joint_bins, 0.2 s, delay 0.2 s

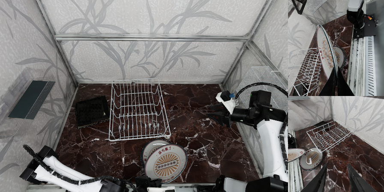R joints -18 71 75 -66 -56 -58, 283 -250 295, 50 72 -49, 82 -57 -1, 47. L joints -111 66 53 -40 -45 -4, 11 1 212, 51 -65 -56, -83 -20 -52, 4. Camera -117 65 882, 64 -1 -77, 0 -100 1

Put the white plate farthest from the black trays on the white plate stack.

128 128 128 128 128 128 128 129 138 113 144 126 146 0
